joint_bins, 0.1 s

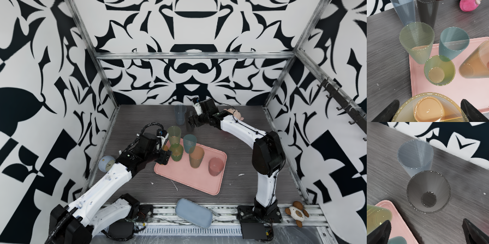R joints 33 114 95 -26 1 0, 470 -14 179, 61 37 -70, 52 -85 0, 89. L joints -31 54 43 -33 0 1, 255 161 183, 61 -35 -71, -50 -87 0, 81. Camera -146 61 896, 63 0 -78, 0 -100 0

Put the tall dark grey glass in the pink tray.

128 130 131 127 128 128 255 128 128 128 128 128 128 212
